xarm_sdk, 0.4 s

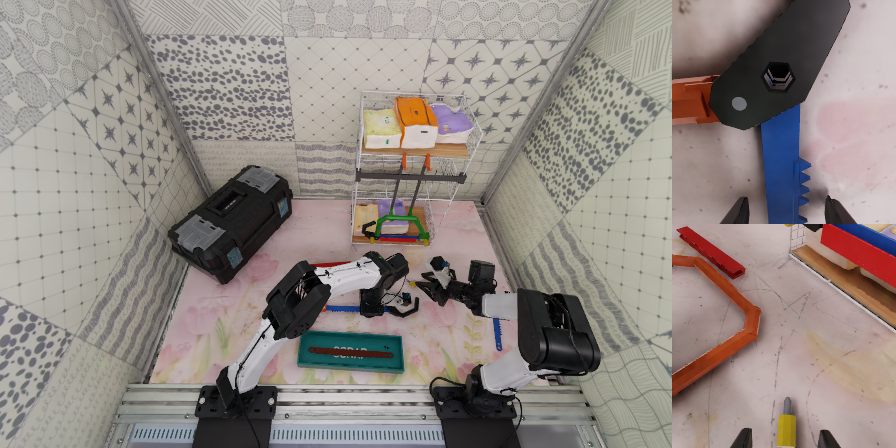R 327 -224 65, 56 67 -49, 77 -64 -1, 37. L 252 -51 19, 1 0 -100, -100 3 -1, 44. Camera -119 62 894, 63 -1 -78, 0 -100 1
right.set_servo_cartesian([327.3, -223.9, 64.8, -179.4, -60.9, 49.9])
right.set_gripper_position(342)
left.set_servo_cartesian([251.7, -51.0, 18.9, -179.7, 0.1, -91.6])
left.set_gripper_position(401)

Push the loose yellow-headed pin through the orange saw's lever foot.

right.set_servo_cartesian([328.9, -225.2, 63.3, -179.7, -60.5, 52.7])
right.set_gripper_position(351)
left.set_servo_cartesian([253.5, -43.2, 53.7, -180.0, 1.4, -92.0])
left.set_gripper_position(405)
